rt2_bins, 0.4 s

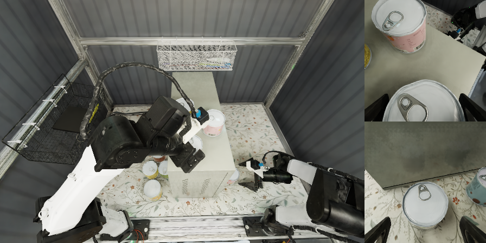R 202 -225 75, 23 87 -44, 97 -26 0, 90. L 179 28 395, 37 -56 -74, -83 -55 0, 91. Camera -51 60 794, 63 -1 -77, -2 -100 -1

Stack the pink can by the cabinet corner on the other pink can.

0 131 133 113 128 125 126 1 109 158 134 124 126 125 0
